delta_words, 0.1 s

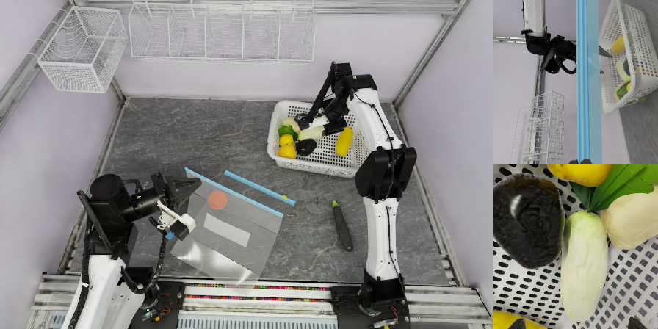R 255 727 607, -14 96 26, -33 -29 90, 64. L -124 579 308, 88 8 47, -4 99 -9, 3. Camera 845, 0 85 53, 100 0 0

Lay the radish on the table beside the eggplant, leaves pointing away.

R right 8 down 6 away 14 tipaway 3 cw 1 tipright 1 close 1 L tipaway 0 close 3
